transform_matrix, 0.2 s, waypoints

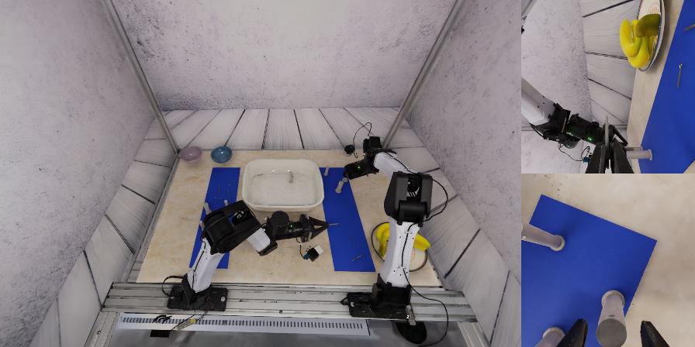R 540 -313 62, 42 19 -89, 38 -92 -1, 39. L 232 -141 123, 17 -98 -1, -1 1 -100, 3. Camera -157 50 862, 65 6 -76, 4 -100 -4
right matrix: 0.822 0.384 0.420 0.540 0.335 -0.923 0.189 -0.313 0.460 -0.014 -0.888 0.062; gripper: 0.039
left matrix: -0.985 -0.006 0.175 0.232 -0.175 0.006 -0.985 -0.141 0.005 -1.000 -0.007 0.123; gripper: 0.003

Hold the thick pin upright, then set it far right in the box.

right matrix: 0.803 0.407 0.436 0.542 0.354 -0.913 0.201 -0.312 0.481 -0.007 -0.877 0.062; gripper: 0.040
left matrix: -0.985 -0.007 0.175 0.232 -0.175 0.005 -0.985 -0.141 0.006 -1.000 -0.007 0.123; gripper: 0.000
